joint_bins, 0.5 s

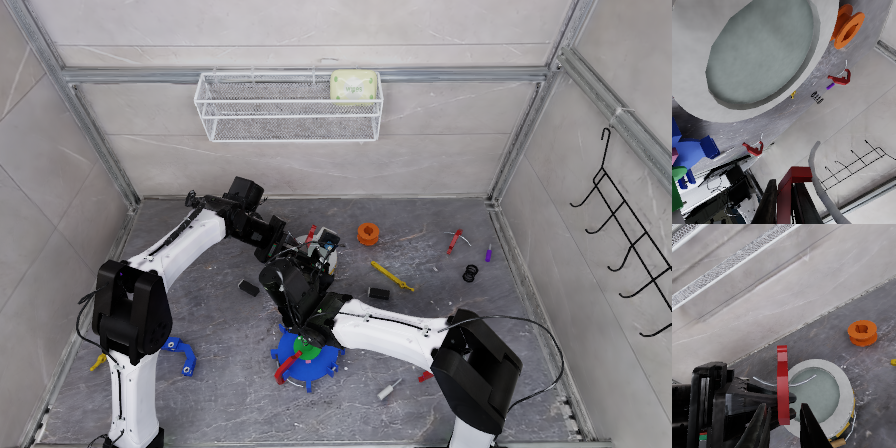R joints 57 100 69 4 56 53, 368 -3 227, 96 -5 -27, -18 -87 -47, 22. L joints -20 121 105 -49 47 -73, 416 23 163, 1 -79 -62, 66 -46 59, 8. Camera -120 -51 885, 65 -1 -76, -2 -100 0

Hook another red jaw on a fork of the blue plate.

120 139 134 141 123 114 66 128 128 128 128 128 128 0
